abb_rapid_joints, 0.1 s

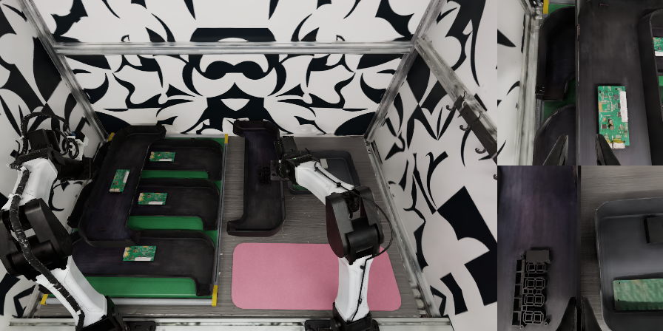R joints 18 117 87 -27 8 17, 497 -171 93, 56 4 -83, -1 -100 -5, 4. L joints 27 110 93 -42 17 20, 455 463 157, 55 -8 -83, -1 -100 9, 24. Camera -104 -43 911, 61 -1 -79, -1 -100 1
T_ROB_R: MoveAbsJ [17.9,116.6,86.6,-26.8,7.6,17.1], vmax, fine, tool0;
T_ROB_R: g_MoveTo 3.9;
T_ROB_L: MoveAbsJ [26.9,109.9,93.0,-41.9,17.5,20.2], vmax, fine, tool0;
T_ROB_L: g_MoveTo 23.7;

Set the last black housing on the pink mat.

T_ROB_R: MoveAbsJ [17.2,116.0,86.0,-26.9,6.4,15.8], vmax, fine, tool0;
T_ROB_R: g_MoveTo 0.0;
T_ROB_L: MoveAbsJ [26.8,109.3,92.2,-41.5,18.2,20.2], vmax, fine, tool0;
